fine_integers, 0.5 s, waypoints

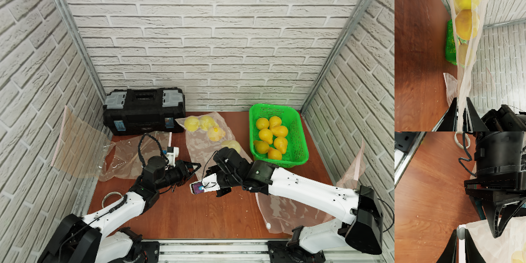R 197 35 192, 24 62 -75, 83 27 49, 11. L 261 62 187, 47 -85 -23, -2 -27 96, 13. Camera -127 67 883, 63 -1 -78, -1 -100 0
19655,3527,19161,-14948,-23930,-10502,1102,26142,6241,18696,18020,3265,4670,1276

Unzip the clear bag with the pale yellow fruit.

20438,1148,18840,-14971,-23965,-10450,0,25939,6166,18703,18026,3181,4611,738
